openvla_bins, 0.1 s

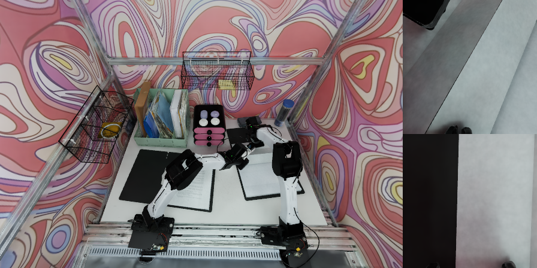R 363 54 1064, 40 28 88, 13 93 -35, 43. L 256 148 966, 64 9 76, 54 65 -53, 2. Camera 891, -2 -63 -77

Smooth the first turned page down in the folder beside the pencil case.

128 128 128 128 128 128 117 128 128 128 128 129 128 4
